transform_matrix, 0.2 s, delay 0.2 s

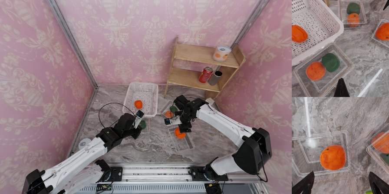R 251 -156 135, 5 5 -100, 99 9 6, 92. L 233 106 165, 54 -47 -70, -65 -76 1, 0. Camera -53 66 798, 63 0 -77, 0 -100 0
right matrix: -0.091 0.994 0.053 0.251 0.995 0.088 0.055 -0.156 0.050 0.058 -0.997 0.135; gripper: 0.092
left matrix: 0.535 -0.652 0.537 0.233 -0.449 -0.758 -0.473 0.106 0.715 0.012 -0.699 0.165; gripper: 0.000

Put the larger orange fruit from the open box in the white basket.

right matrix: -0.185 0.982 0.031 0.238 0.983 0.184 0.020 -0.173 0.014 0.034 -0.999 0.122
